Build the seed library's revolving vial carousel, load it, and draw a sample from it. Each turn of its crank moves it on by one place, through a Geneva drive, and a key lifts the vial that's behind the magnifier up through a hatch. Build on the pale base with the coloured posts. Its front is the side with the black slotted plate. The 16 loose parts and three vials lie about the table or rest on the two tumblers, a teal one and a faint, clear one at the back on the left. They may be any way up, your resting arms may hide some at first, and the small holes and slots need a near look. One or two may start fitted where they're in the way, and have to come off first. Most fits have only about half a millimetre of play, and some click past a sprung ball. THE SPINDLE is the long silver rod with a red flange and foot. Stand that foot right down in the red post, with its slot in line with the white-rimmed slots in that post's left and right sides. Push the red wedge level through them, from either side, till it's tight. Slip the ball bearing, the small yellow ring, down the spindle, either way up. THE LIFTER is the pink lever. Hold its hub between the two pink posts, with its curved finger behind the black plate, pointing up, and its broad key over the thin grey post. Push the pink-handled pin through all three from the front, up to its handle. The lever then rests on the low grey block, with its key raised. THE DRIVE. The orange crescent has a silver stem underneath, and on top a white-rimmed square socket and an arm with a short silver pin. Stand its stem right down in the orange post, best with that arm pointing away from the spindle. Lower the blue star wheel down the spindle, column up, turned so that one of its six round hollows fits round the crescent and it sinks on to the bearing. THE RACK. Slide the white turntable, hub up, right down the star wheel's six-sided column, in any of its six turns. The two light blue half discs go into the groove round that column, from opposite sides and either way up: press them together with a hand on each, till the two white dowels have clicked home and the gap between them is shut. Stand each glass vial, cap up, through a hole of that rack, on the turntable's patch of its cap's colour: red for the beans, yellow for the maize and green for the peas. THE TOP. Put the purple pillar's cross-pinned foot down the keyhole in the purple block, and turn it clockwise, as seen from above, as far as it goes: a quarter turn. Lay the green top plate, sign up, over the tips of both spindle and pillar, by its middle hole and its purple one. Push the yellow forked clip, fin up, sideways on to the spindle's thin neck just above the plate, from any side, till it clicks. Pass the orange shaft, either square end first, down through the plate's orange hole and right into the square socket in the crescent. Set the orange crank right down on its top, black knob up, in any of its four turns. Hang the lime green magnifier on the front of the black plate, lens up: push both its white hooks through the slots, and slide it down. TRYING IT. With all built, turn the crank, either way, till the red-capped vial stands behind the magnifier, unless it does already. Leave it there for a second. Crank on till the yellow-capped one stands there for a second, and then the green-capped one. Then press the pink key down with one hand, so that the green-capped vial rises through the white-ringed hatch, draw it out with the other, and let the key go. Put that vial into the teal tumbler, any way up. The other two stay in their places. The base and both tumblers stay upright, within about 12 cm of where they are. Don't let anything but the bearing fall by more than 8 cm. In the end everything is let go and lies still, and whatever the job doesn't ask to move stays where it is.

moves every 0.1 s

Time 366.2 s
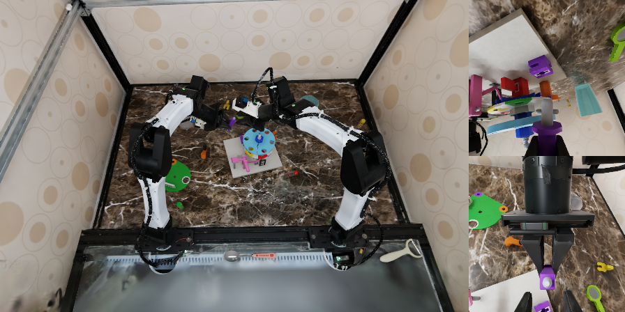C562 R498682385419554522514481597030 L493698392569572506514479597014

R491505505 L500503501
R492503505 L500503501
R492502504 L500503501
R491502504 L500503501
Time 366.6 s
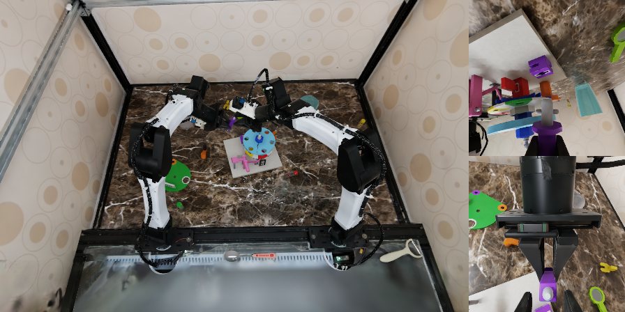C562 R496685386420556522514482597030 L493698392569572506514479597014

R491502505 L500502501
R491501505
R493499505
R495497504
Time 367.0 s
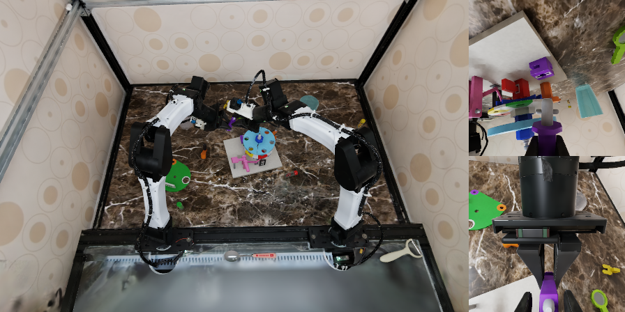C562 R494686386420556522514482597030 L493699392569572505514480597014

R497496503
R497496503
R498497503
R498497502
